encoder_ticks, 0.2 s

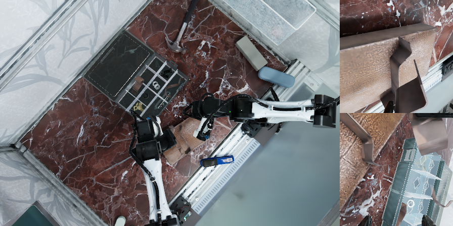R joints 38 68 40 -16 -7 -82, 256 -85 132, 49 53 -70, 64 32 69, 49. L joints -34 103 84 -66 31 -19, 238 36 134, -25 -45 -86, -22 -84 50, 3. Camera 265 17 1157, 5 -5 -100, -74 -67 0
2476,2819,2499,1860,1970,1111,49,1661,3224,3007,1293,2397,1829,3

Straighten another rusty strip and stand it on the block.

2367,2898,2585,1873,1805,1108,48,1642,3215,2981,1315,2352,1830,0
